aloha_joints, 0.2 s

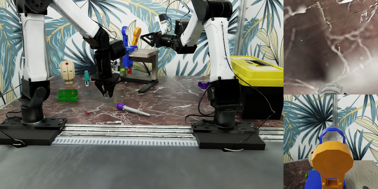R joints 15 114 68 57 -53 7, 466 -47 261, 38 92 11, 93 -38 0, 58. L joints -42 95 54 -36 -9 -26, 251 106 42, 24 -4 -97, -28 -96 -3, 23. Camera -658 -73 354, 95 4 -32, 4 -100 0
[-0.741, 1.659, 0.944, -0.633, -0.149, -0.447, 0.25, 0.255, 1.993, 1.181, 0.995, -0.923, 0.129, 0.61]

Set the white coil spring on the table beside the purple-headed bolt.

[-0.770, 1.705, 0.981, -0.566, -0.116, -0.410, 0.00, 0.255, 1.993, 1.181, 0.995, -0.923, 0.129, 0.62]
